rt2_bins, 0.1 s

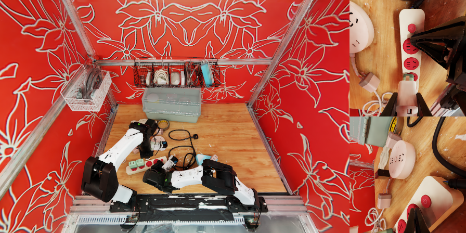R 216 167 43, 84 22 -49, -32 -53 -78, 0. L 221 225 127, -2 5 -100, -96 -27 1, 25. Camera -128 63 883, 64 1 -77, 0 -100 -1

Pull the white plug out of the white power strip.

0 128 128 133 128 128 128 255 128 131 134 124 125 135 223
